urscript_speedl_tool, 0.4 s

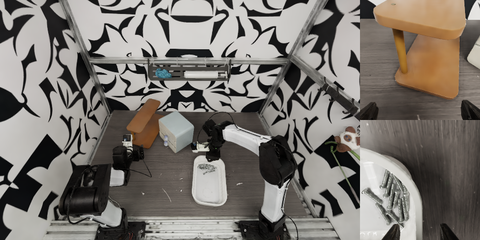R 179 755 452, -9 100 3, 11 -2 99, 41. L -244 735 499, 2 38 92, 100 -1 -2, 88. Camera 820, 2 72 69, 100 -2 0

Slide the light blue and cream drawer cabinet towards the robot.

speedl(in_tool([-0.001, -0.001, 0.002, 0.00, 0.00, 0.00]), a=5) # right
rq_move(138) # right
speedl(in_tool([0.000, 0.000, 0.000, 0.00, 0.00, 0.00]), a=5) # left
rq_move(0) # left
